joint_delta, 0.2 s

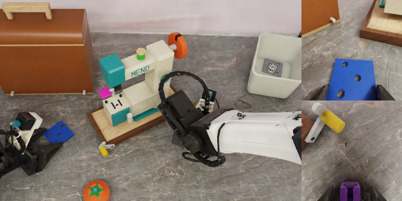R joints 36 105 54 -19 28 51, 342 -150 21, 52 -20 -83, -35 -94 0, 45. L joints 7 114 18 64 44 24, 335 227 12, 69 -61 -39, -66 -75 1, 58. Camera -29 0 681, 59 -4 -81, -2 -100 4

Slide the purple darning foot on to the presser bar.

R500500500500500500501 L499499499495501501491
